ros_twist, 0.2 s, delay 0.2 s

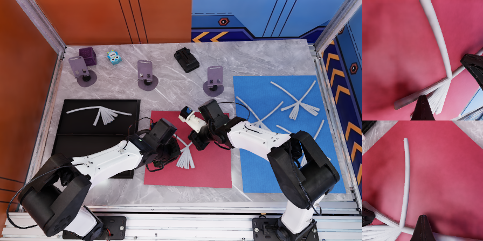R 312 -10 19, 14 54 -83, 77 -58 -25, 0. L 245 46 23, 15 -41 -90, 35 -83 44, 0. Camera 18 4 863, 40 3 -92, 1 -100 -2

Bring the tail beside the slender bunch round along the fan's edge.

right_twist: {linear: {x: -0.064, y: -0.036, z: -0.004}, angular: {x: 0.00, y: 0.00, z: 0.00}}
right_gripper: {position: 0.000}
left_twist: {linear: {x: 0.000, y: -0.002, z: 0.000}, angular: {x: 0.00, y: 0.00, z: 0.00}}
left_gripper: {position: 0.000}
